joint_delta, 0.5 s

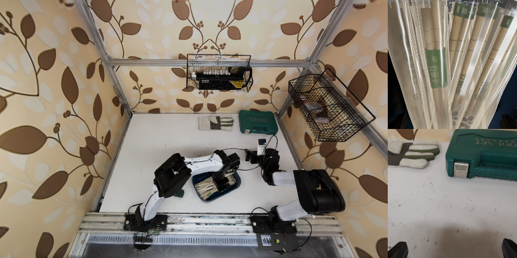R joints 3 87 20 41 -1 -1, 373 -280 72, 90 8 -43, 9 -100 0, 90. L joints -61 122 92 -62 1 0, 196 -47 29, -1 0 -100, -88 -48 0, 90. Camera -135 67 883, 64 1 -77, 1 -100 -1

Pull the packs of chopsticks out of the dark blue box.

L504506486516498499501
